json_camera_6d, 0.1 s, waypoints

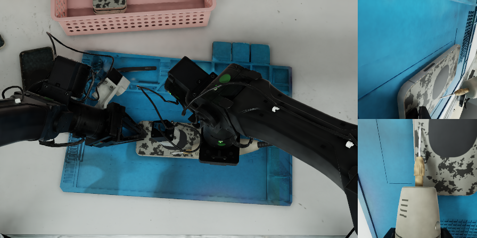R 71 56 819, 3 36 93, 9 -93 36, 35. L -78 31 875, 80 24 55, 60 -22 -77, 0. Camera 859, 0 -32 -95
{"right": {"position": [0.071, 0.056, 0.819], "rotation": [-0.995, -0.078, 0.057, 0.093, -0.929, 0.359], "gripper": 0.035}, "left": {"position": [-0.078, 0.031, 0.875], "rotation": [0.064, -0.945, 0.321, 0.597, -0.221, -0.771], "gripper": 0.000}}

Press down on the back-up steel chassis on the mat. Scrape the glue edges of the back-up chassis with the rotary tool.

{"right": {"position": [0.111, 0.065, 0.816], "rotation": [-0.989, -0.102, 0.110, 0.137, -0.916, 0.377], "gripper": 0.000}, "left": {"position": [-0.082, 0.032, 0.878], "rotation": [0.055, -0.943, 0.329, 0.626, -0.224, -0.747], "gripper": 0.000}}
